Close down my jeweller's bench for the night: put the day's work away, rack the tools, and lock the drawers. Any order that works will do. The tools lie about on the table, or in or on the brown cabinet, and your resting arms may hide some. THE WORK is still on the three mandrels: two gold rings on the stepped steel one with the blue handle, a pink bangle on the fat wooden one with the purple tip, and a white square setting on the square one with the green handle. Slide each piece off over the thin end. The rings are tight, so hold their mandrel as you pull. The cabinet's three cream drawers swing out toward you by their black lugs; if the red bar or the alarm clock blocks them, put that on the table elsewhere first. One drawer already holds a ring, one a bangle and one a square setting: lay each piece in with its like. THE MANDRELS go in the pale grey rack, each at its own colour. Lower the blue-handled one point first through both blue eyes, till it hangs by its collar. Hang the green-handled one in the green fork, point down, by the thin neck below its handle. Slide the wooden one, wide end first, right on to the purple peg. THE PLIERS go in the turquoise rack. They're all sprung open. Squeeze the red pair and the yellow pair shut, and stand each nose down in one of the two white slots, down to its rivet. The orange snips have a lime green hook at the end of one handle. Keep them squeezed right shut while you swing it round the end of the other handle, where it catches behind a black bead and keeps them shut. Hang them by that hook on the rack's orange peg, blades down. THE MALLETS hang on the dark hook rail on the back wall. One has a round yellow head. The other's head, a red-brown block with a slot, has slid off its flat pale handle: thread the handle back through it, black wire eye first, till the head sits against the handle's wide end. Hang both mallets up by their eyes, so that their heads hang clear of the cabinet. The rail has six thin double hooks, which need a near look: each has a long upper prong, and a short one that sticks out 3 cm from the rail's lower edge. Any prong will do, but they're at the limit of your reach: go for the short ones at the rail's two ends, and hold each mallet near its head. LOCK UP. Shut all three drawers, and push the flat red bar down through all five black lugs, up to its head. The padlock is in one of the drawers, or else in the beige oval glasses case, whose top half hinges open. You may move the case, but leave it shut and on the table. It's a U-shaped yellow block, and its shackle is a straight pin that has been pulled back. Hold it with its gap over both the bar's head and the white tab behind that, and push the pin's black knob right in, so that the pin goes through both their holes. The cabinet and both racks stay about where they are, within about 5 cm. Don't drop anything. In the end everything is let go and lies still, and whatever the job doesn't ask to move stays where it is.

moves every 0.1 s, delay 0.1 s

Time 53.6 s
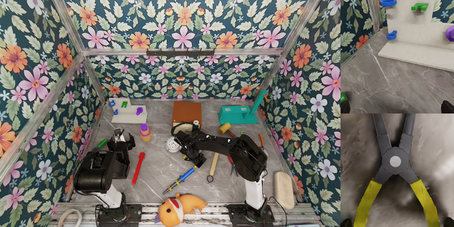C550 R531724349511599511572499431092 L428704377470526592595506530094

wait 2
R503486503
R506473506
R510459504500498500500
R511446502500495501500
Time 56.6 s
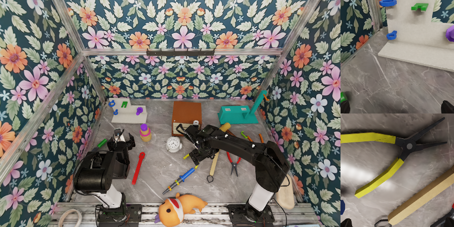C550 R544706343516598508585482550092 L428704377470526592595506530094

R496491504502499504500
R496493503502499503500
R496496503
R496498503
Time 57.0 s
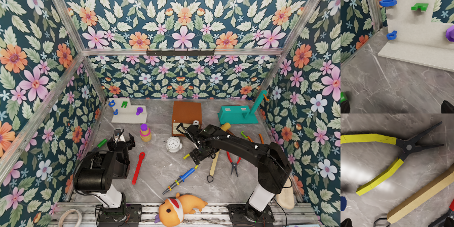C550 R544704343515598510584482551092 L428704377470526592595506530094

R497498503
R497499502
R499501501
hold
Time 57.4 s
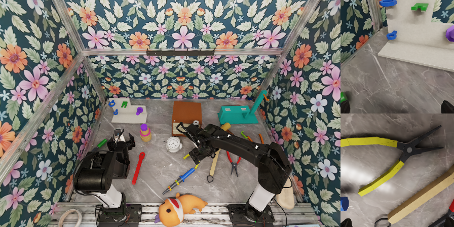C550 R543704343513599511584483551092 L428704377470526592595506530094

R499502501499493499500
R498502501498485498500
R496502501497478497500
R495503501497474497500
R495504501496472496500
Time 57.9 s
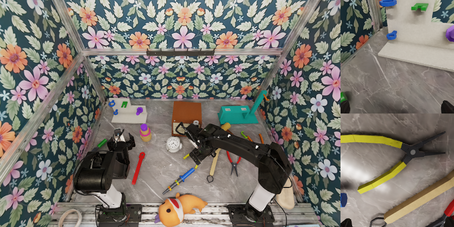C550 R543703344513599511575483564092 L428704377470526592595506530094

R495506501496471496500
R494506501495471495500
R493508501495470495500
R493509501495470495500
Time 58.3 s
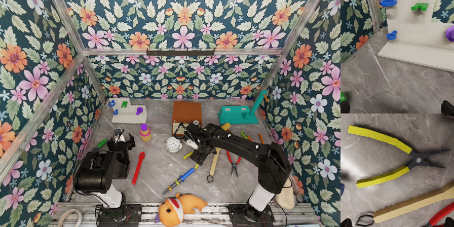C550 R542703345512598513555483582092 L428704377470526592595506530094

R494510499495470494500
R493510499495470494500
R492510500495470494500
R491510500495470494500
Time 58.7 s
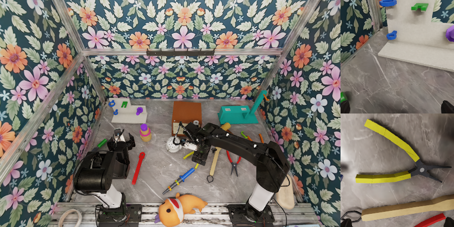C550 R541704346513598513530484594092 L428704377470526592595506530094

R491510499495469494500
R491511499495469494500
R491511499495469494500
R491511499495469494500
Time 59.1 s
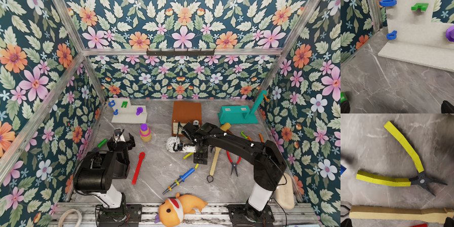C550 R539704347512598513503486599092 L428704377470526592595506530094

R491511499495469494500
R491511499495469494500
R491511499495469494500
R490512500495469494500
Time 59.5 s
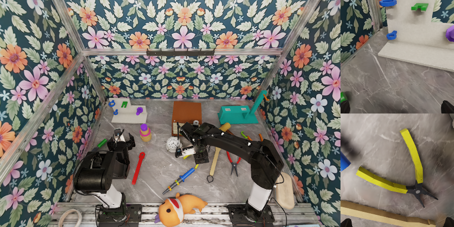C550 R537705348512598514475490596092 L428704377470526592595506530094

R490512499495469494500
R490513499495469493500
R490513499495469493500
R490513499495469493500
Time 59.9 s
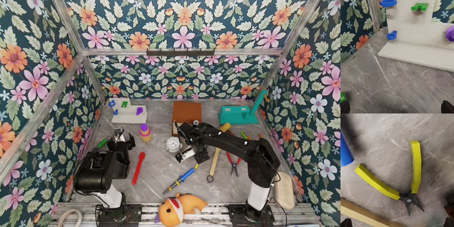C550 R534706349512598514449493586092 L428704377470526592595506530094

R491513499495470493500
R494511498496478494500
R496510497496485495500
R498509496497491496500
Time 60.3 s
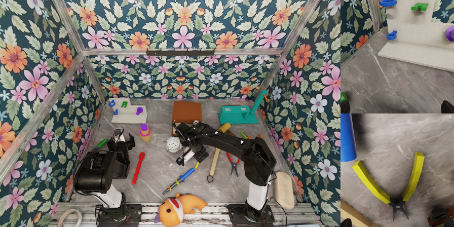C550 R532707350511598515432497573092 L428704377470526592595506530094

R499509495497495496500
R500510495497496496500
R500510495497497496500
R501509495498498497500
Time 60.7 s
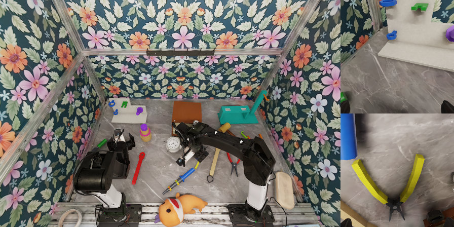C550 R532708350512598514429498570092 L428704377470526592595506530094

R501505496
R502502497
R503501498
R503501498
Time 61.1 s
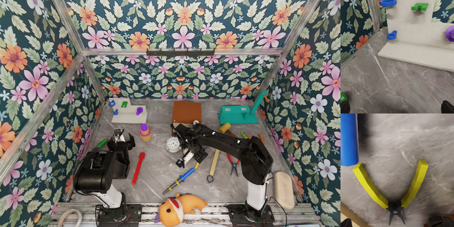C550 R532709349513598514428500569092 L428704377470526592595506530094

R503501498
R502501498
R502501498
R502501498
R502501498
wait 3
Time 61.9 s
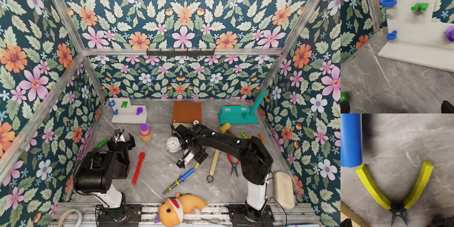C550 R532710349514598513428501569092 L428704377470526592595506530094

R499498501
R499498501
R499498501
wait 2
R503510504500498500500
R506519506
R508526508500496500500
R507527509500496501500
R505524512501496501500
R501521509501497501500
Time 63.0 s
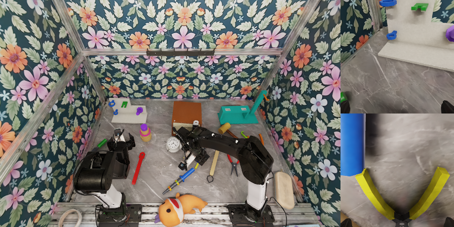C550 R535716349514598513426502567092 L428704377470526592595506530094

R497519506
R497518503
R497518501
R498518500
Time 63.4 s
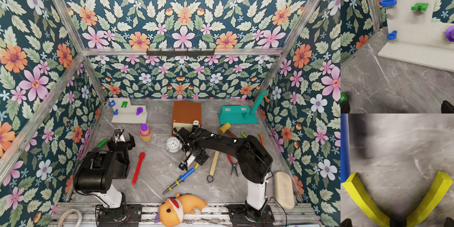C550 R534719350513598514425500566092 L428704377470526592595506530094

R498518499
R498517499
R498514499
R498511500
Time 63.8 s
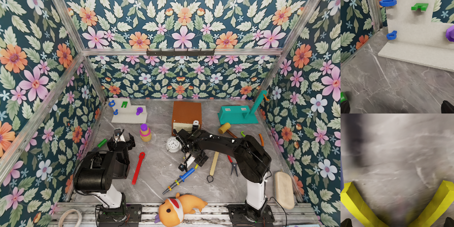C550 R534722350513598514425500566092 L428704377470526592595506530094

R499510500
R500509500
R500508499
R500505499
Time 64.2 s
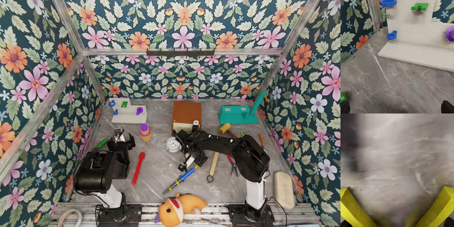C550 R534724350513598514425501566092 L428704377470526592595506530094

hold
hold
hold
hold
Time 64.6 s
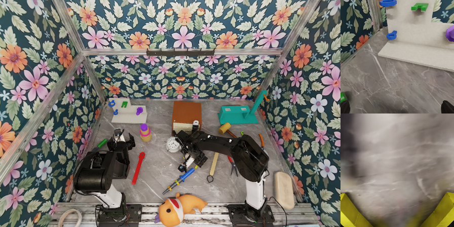C550 R533724350513598514425501566092 L428704377470526592595506530094

R501500500500500500460
R501500500500500500460
R500500500500500500460
R500500500500500500460
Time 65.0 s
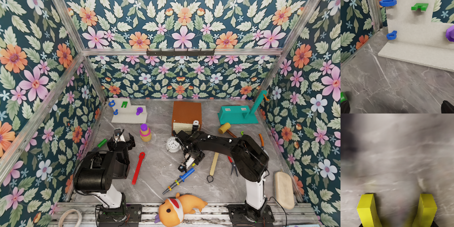C550 R533724350513598514425501566045 L428704377470526592595506530094

R500500500500500500460
R500500500500500500460
R500500500500500500460
R500500500500500500460
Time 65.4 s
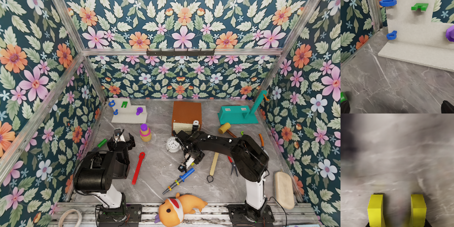C550 R534724350513598514425501566043 L428704377470526592595506530094

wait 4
R500480500 L506480510500505500500
R500461499 L511461520500510500500
R505446495 L521444530501515499500
R507436492 L529444534500518499500
R518444480 L531468528494517500500
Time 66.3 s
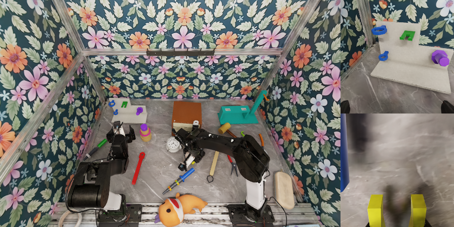C550 R534716349514598513425502566043 L432684385479517596598503520094

R526457471 L533486522490516501500
R532471465 L533489519490515501500
R533481469499502500490 L535484519493514501500
R528483479500505502490 L535478519496514501500
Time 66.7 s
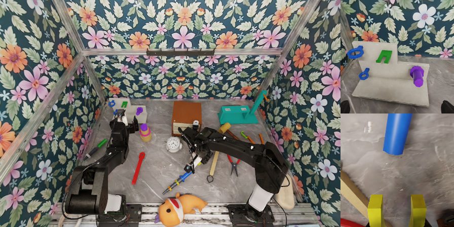C550 R542706340514598514424501565043 L441677393492523597600503507094

R524483487502507504490 L536479519497513501500
R520483498503511507490 L538482518496513501500
R519484506504514509490 L539484518496513501500
R516484513504515510490 L540484518496513501500
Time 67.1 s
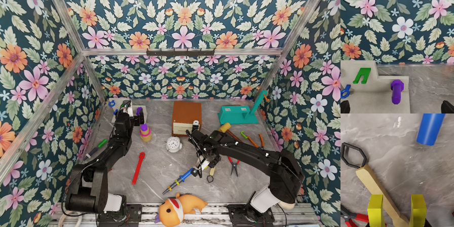C550 R549703338511598515429498571043 L452668399504523597600503495094

R513485515505515511490 L540484517497512501500
R511485517506515512490 L541485516497512500500
R510485517506516513490 L542486515497512500500
R509484518507516513490 L543487514498512501500
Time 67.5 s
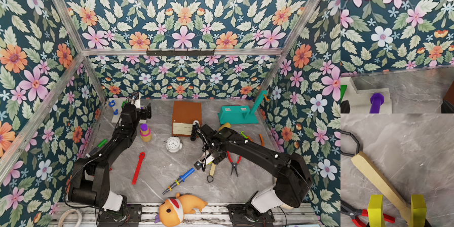C550 R555701342507598517441491580043 L464661404516523596599503483094

R509484519507516513490 L544487513498512501500
R508484519507515514490 L545488512498512501500
R509483520507515514490 L545488511498512501500
R509483520507515514490 L546489511499511501500
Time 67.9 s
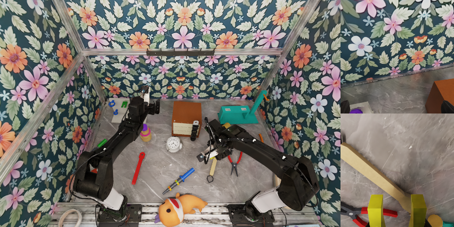C550 R559699347501598520455483588043 L478656408526523594596502472094

R508482520508515514490 L546490510499511501500
R508482521508515514490 L547492509499511501500
R508481521508515514490 L547493508498511501500
R508481522509515514490 L547493507499511501500
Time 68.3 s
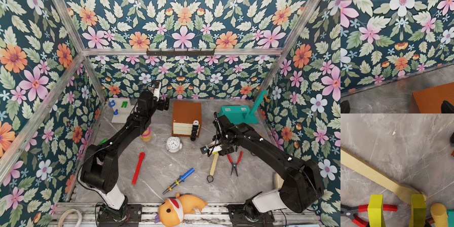C550 R563696352496597524471476593043 L492652411536523590593502463094

R508480522509515514490 L548495506499511501500
R508479523510515515490 L548497506499511501500
R508479523510515515490 L549498505499511501500
R508479524510515515490 L549499504499511501500
